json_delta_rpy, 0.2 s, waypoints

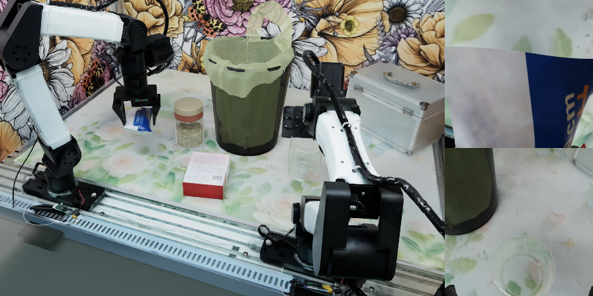R 228 -243 182, 77 21 -60, 26 -97 -1, 93. L 202 194 119, -2 1 -100, 48 -88 -2, 70. Camera -580 -327 668, 77 29 -57, 35 -94 0

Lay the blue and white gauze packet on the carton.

{"right": {"position": {"x": -0.2, "y": -0.1, "z": -0.3}, "rotation": {"roll": 0.0, "pitch": 0.1, "yaw": 0.0}, "grip": 1.00}, "left": {"position": {"x": -13.7, "y": -34.7, "z": 6.8}, "rotation": {"roll": -0.5, "pitch": -0.2, "yaw": 1.5}, "grip": 0.72}}
